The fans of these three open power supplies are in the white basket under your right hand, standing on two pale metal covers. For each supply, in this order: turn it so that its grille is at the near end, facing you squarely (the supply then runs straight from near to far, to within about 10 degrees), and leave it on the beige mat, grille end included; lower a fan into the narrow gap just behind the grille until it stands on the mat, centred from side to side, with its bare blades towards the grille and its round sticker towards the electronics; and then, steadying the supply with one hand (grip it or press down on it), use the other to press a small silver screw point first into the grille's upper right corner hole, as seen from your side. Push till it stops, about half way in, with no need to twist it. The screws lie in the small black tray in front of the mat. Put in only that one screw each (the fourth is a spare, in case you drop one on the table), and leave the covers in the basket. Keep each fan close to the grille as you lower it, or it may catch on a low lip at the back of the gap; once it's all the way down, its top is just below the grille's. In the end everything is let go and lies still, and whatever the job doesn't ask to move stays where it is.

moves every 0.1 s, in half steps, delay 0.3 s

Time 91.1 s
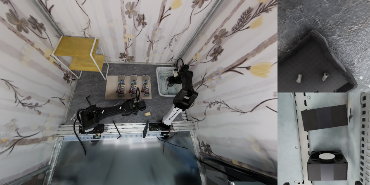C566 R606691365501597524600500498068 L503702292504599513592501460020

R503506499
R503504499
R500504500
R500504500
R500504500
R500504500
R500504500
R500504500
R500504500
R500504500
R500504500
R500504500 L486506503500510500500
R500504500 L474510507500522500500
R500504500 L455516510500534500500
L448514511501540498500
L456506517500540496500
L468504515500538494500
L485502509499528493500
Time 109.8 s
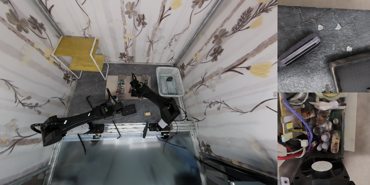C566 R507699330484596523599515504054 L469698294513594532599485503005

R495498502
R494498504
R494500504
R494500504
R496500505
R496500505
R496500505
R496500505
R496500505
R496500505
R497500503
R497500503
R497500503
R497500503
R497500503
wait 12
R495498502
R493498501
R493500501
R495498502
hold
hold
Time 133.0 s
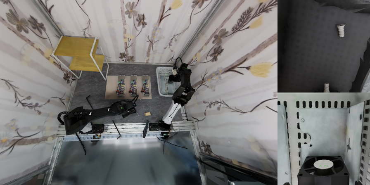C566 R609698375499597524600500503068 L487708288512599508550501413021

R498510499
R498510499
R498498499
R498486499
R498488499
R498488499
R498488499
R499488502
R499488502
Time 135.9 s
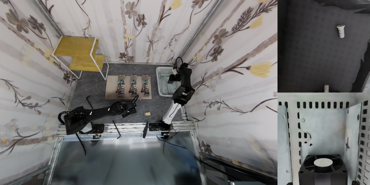C566 R609697375499597523600500503061 L487709288512599507550500413021

R501512498
R503508499
R501508498
R501506498
R501508498
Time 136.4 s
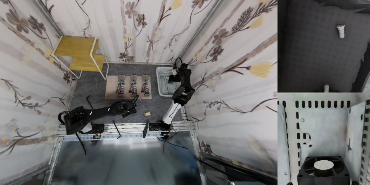C566 R609698375499597524600500503061 L487709288512599507550500413021

R501506498
hold
hold
hold
hold
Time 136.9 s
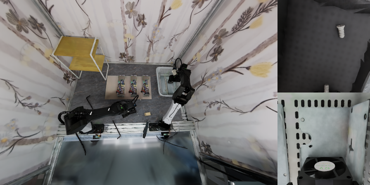C566 R609699375499597523600500503061 L487709288512599507550500413021

R504498500500500500485 L498506499499500502500
R507498499499500502485 L496512499498500506500
R504498500499500502492 L496512499
R502498501499500502493 L496510499
R502460501506500500493 L496510499499500504485
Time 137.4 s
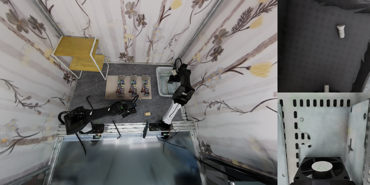C566 R609699375500597523600500503054 L487709288512599507550500413021

R502422501512500498490 L498510499499500504485
R501368503519500495490 L496510499499500504494
R503314503527500492490 L496510499
R480282496532500491490 L496488499
R455282484531500493490 L496466499
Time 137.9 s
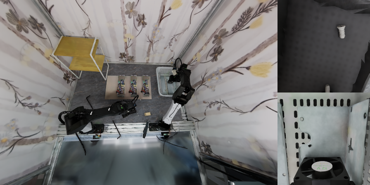C566 R609697375500597523600500503054 L487709288512599507550501413005

R401348458513500501490 L477450497500488500500
R358410445496500509490 L465436501502476494500
R329464437483500515490 L430438502506452485500
R327490432478502517490 L397450504508430480500
R338494430481506516490 L372470502508416480500
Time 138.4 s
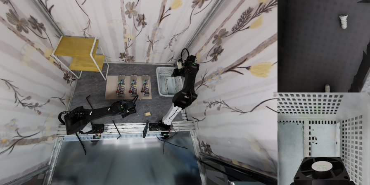C566 R600665374504592539600494503054 L484706287508599506552501415005

R345488431483508515490 L373476505509410478500
R346480432488510513490 L380478510512408477500
R346480433490510513490 L380478510512408475500
R348486434494512510490 L380480510512410477500
R349492435496512509490 L380484508510414480500
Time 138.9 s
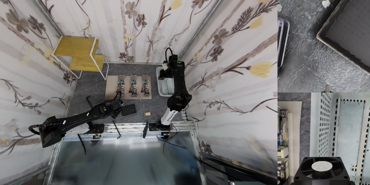C566 R564667363494597525600504508054 L460701285515598515585495447005

R351494438499514508490 L401488505508430486500
R351494446503514508490 L420492500504444489500
R351492453507514509490 L455494499502468494500
R352494455507514509490 L478498500501484498500
R352496455507516509490 L496496500503494499500
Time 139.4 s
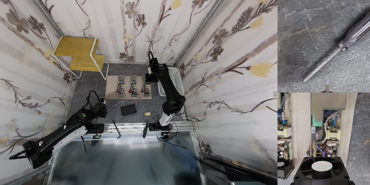C566 R531670350490598518599508509054 L439698286517594531599484495005

R352502460505516509490 L499496504
R350508465503516508490 L500494504
R348510471505514509490 L500494504
R372512476505514509490 L500494504
R393512483506514507490 L500494504
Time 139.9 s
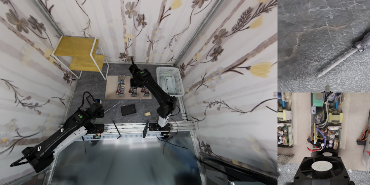C566 R499672338487597519599512509054 L436698286514594530599484502005

R425522493505514504490 L500496504
R441530502505512504490
R460538508506510502490
R468540511506508502490
R479530509506506502490
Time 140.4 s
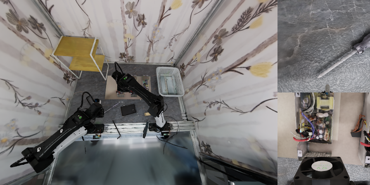C566 R478678332485597519599514506054 L436698286514594532599484504005

R484520507
R491508507
R493502508
R495504507
R496504505
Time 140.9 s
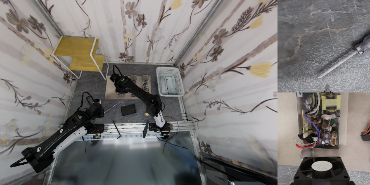C566 R475683333484597521599515504054 L436698286514594532599484504005

R497504503
R497504501
hold
hold
hold
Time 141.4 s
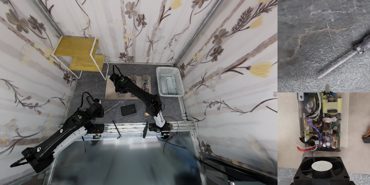C566 R474683333485596522599515503054 L436698286514593533599484504005

hold
R501504498
R500508496
R500512494
R501514492
R501512492
R500508494
R501504492
